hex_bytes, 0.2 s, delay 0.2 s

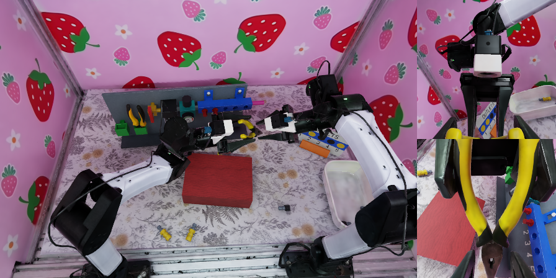R 158 594 417, -86 50 11, -14 -43 89, 39. L 109 546 387, 98 -17 12, 18 42 -89, 56. Camera 874, 1 84 55, 100 -1 0

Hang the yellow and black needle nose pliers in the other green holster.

7757C66E96C9711A0C977800800800800800800D5C
